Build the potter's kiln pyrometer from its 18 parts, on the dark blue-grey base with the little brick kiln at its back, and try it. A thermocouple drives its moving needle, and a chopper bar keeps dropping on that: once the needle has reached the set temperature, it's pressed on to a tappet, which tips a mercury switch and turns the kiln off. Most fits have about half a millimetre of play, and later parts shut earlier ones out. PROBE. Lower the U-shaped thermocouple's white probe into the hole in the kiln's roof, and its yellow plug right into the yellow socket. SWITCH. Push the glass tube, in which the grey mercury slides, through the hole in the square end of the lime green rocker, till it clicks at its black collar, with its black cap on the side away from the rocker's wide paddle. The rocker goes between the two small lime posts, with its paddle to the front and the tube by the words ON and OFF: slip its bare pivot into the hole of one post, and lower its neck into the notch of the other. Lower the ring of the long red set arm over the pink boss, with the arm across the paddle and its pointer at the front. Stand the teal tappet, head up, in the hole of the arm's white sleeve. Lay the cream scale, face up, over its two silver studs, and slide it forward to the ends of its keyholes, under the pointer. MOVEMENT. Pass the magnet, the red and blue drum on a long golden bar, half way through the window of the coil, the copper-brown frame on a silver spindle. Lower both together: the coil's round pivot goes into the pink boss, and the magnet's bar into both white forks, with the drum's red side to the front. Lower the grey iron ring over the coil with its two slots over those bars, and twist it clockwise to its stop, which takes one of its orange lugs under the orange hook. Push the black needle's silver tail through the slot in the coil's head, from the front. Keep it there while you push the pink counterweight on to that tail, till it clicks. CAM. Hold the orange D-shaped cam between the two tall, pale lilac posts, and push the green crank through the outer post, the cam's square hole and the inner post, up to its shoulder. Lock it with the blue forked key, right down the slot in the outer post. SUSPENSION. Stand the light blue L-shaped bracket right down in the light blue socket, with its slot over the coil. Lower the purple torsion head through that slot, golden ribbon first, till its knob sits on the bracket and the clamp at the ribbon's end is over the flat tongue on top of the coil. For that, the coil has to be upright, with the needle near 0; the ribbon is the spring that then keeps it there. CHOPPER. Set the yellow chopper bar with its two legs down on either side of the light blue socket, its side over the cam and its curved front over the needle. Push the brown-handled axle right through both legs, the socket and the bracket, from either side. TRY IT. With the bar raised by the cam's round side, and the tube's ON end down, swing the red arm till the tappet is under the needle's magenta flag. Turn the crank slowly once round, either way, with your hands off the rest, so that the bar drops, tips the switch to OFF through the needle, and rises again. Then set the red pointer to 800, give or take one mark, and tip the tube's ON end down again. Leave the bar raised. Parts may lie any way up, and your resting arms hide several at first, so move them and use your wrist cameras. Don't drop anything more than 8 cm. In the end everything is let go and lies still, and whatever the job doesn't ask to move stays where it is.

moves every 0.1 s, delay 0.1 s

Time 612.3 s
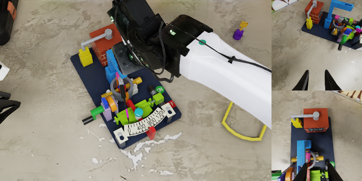C563 R502635346479582554590494543038 L437633313549568555577496436028

R517468536510509509500
R517470536510508508500
R518469537511508508500
R522469541511509508500
R516467537511508508500
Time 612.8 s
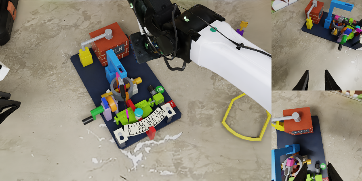C563 R513639354486584553594494534038 L437633313549568555577496436028

R519467538512508508500
R520466538512508507500
R525468540513509507500
R517467536513507507500
R521468537513508506500
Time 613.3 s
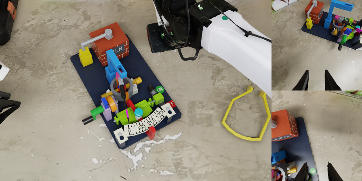C563 R522642362491585552597495525038 L437633313549568555577496436028

R522468538514508506500
R528469541514509506500
R519466537515507506500
R523466538515508506500
R524467538515508506500
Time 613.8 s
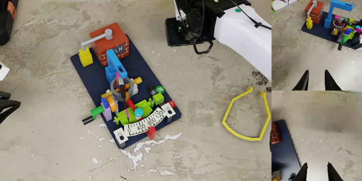C563 R536647368498587550599495514038 L437633313549568555577496436028

R530469540515509505500
R522466537515507505500
R526467537515507504500
R527466537515507504500
R534469538515508504500
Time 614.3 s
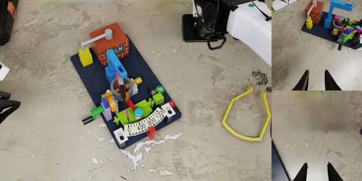C563 R548651373502588547600495504038 L437633313549568555577496436028

R525467535515507503500
R529469535515507503500
R530469535516507503500
R536471536515508502500
R527468534516506502500
